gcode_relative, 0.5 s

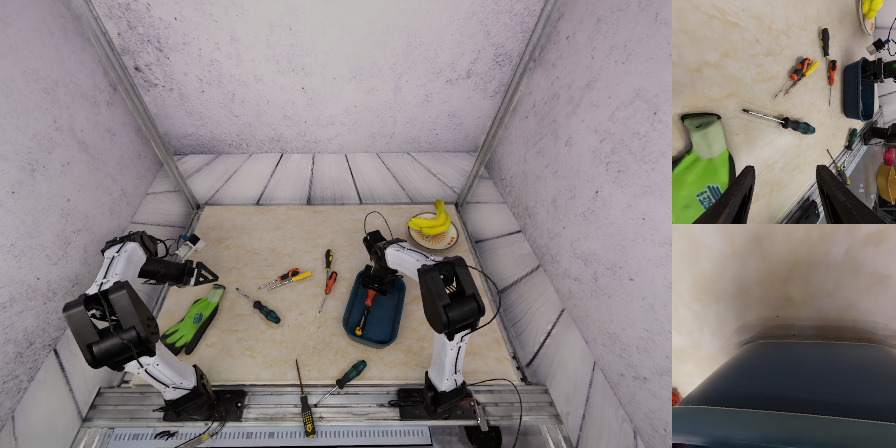R 327 -165 26, 3 13 -99, -36 -93 -13, 31. L 299 334 158, 22 -64 -74, -25 -77 59, 51. Camera -131 -44 889, 66 0 -75, 0 -100 -1

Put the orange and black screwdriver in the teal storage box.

T1 G91 G1 X-1.0 Y-0.4 Z-5.1 A-0.1 B0.1 C-0.3 S43.6
T2 G91 G1 X0.0 Y0.0 Z0.0 A0.0 B0.0 C0.0 S50.8
